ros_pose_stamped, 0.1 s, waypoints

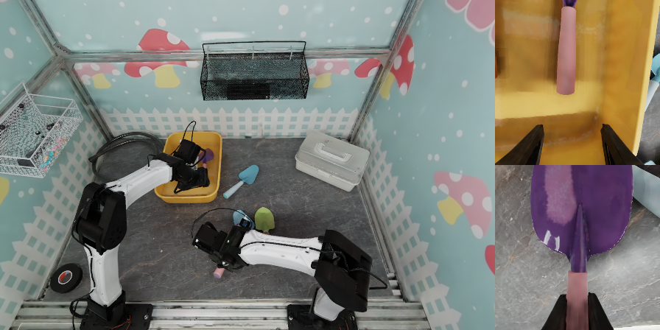R 157 -19 71, 26 14 -96, -39 -89 -24, 20. L 436 99 72, 34 -20 -92, 5 -97 23, 57. Camera -118 -86 887, 62 0 -78, 1 -100 0
right_pose: {position: {x: 0.1571, y: -0.0192, z: 0.0710}, orientation: {x: -0.965, y: 0.215, z: -0.112, w: 0.097}}
right_gripper: {position: 0.0203}
left_pose: {position: {x: 0.4361, y: 0.0986, z: 0.0723}, orientation: {x: 0.978, y: 0.046, z: 0.168, w: 0.111}}
left_gripper: {position: 0.0566}

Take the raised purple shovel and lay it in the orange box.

right_pose: {position: {x: 0.2080, y: -0.0006, z: 0.1114}, orientation: {x: -0.922, y: 0.219, z: -0.098, w: 0.302}}
right_gripper: {position: 0.0000}
left_pose: {position: {x: 0.3893, y: 0.0785, z: 0.1223}, orientation: {x: 0.932, y: 0.107, z: 0.137, w: 0.317}}
left_gripper: {position: 0.0575}
